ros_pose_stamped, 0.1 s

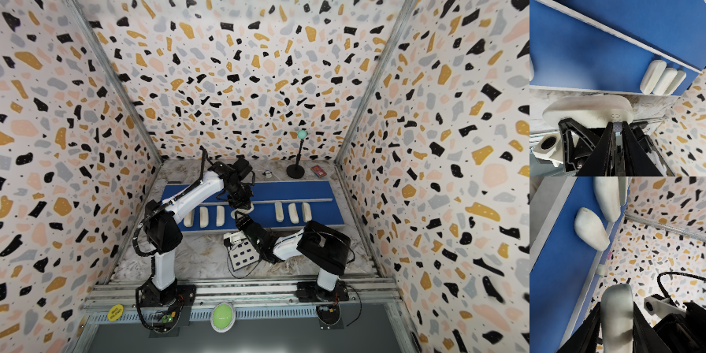R 279 40 128, 82 53 -20, 1 33 95, 35. L 297 -1 176, -2 -36 -93, 33 -89 33, 11. Camera -139 -40 873, 66 -4 -75, -3 -100 3
right_pose: {position: {x: 0.2787, y: 0.0401, z: 0.1283}, orientation: {x: 0.274, y: 0.724, z: 0.511, w: 0.374}}
right_gripper: {position: 0.0355}
left_pose: {position: {x: 0.2973, y: -0.0005, z: 0.1763}, orientation: {x: 0.970, y: 0.161, z: -0.041, w: 0.177}}
left_gripper: {position: 0.0113}

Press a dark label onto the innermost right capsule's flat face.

right_pose: {position: {x: 0.2775, y: 0.0383, z: 0.1200}, orientation: {x: 0.277, y: 0.734, z: 0.498, w: 0.368}}
right_gripper: {position: 0.0193}
left_pose: {position: {x: 0.2975, y: 0.0092, z: 0.1922}, orientation: {x: 0.971, y: 0.165, z: -0.038, w: 0.171}}
left_gripper: {position: 0.0059}
